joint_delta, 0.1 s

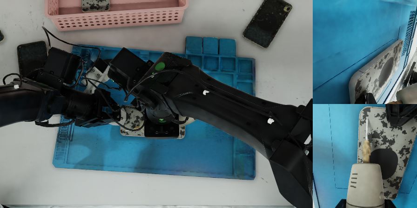R joints 51 112 84 -62 0 -38, 220 -18 73, 1 0 -100, 100 0 1, 35. L joints -22 106 42 -5 50 -28, 251 68 21, -5 -79 -61, -4 -60 80, 0. Camera -5 -6 859, 32 0 -95, 0 -100 0

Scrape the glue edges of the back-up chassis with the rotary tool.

R487488464500497500465 L498502500491487503500
